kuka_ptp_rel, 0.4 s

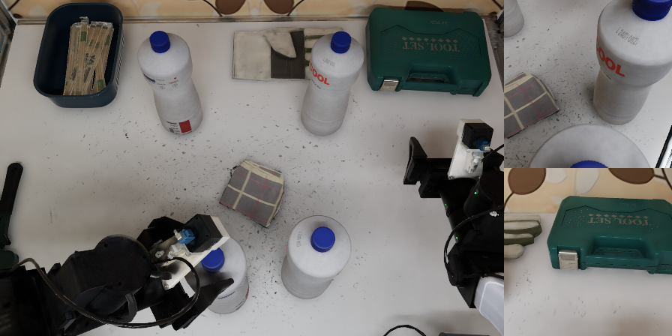R joints -3 64 18 29 -3 -1, 348 -314 153, 96 1 -28, 1 -100 0, 90. L joints -65 49 55 -45 -4 -3, 133 59 256, 39 -68 -62, -86 -50 0, 69. Camera -1 -2 854, 40 1 -92, 0 -100 -1

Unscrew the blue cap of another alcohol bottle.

R: GRIP(90.0)
L: PTP_REL {A1 0.09, A2 -0.11, A3 -0.03, A4 -0.10, A5 0.08, A6 0.06}
L: GRIP(68.6)
